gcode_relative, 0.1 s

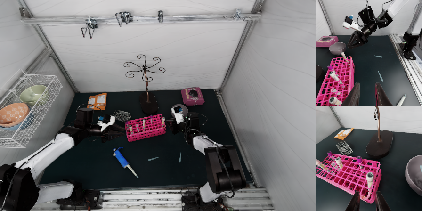R 394 -139 130, 62 67 -41, 63 -73 -26, 27. L 259 99 221, 12 -96 -26, -99 -12 0, 27. Camera -112 -110 876, 64 5 -77, 6 -100 -1

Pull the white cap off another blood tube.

T1 G91 G1 X5.9 Y6.7 Z-8.2 A0.0 B0.0 C0.0 S27.4
T2 G91 G1 X-0.4 Y-0.1 Z-0.2 A-0.1 B0.2 C-0.1 S27.6
